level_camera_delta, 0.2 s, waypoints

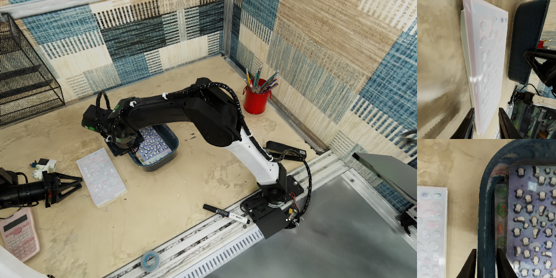R -283 646 431, -27 91 31, 79 2 62, 25. L -422 666 304, 74 48 47, 40 -88 27, 28. Camera 701, 0 81 58, 100 0 0

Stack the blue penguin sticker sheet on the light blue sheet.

R501501500500501500499 L497492503501498500501
